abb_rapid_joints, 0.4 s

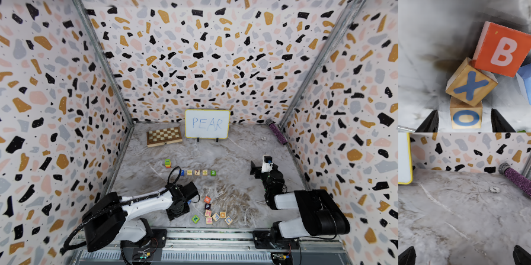R joints 4 86 11 60 4 -3, 356 -296 99, 97 -2 -25, 0 -100 8, 94. L joints -54 76 37 -50 0 -80, 108 153 22, 0 0 -100, 42 -91 0, 50. Camera -106 64 883, 66 -1 -75, 1 -100 2
T_ROB_R: MoveAbsJ [3.6,85.5,10.9,60.0,4.3,-2.9], vmax, fine, tool0;
T_ROB_R: g_MoveTo 93.6;
T_ROB_L: MoveAbsJ [-54.3,76.0,36.8,-50.3,-0.2,-79.8], vmax, fine, tool0;
T_ROB_L: g_MoveTo 49.8;

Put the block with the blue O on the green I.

T_ROB_L: MoveAbsJ [-54.2,76.8,36.4,-49.2,0.1,-79.9], vmax, fine, tool0;
T_ROB_L: g_MoveTo 50.1;
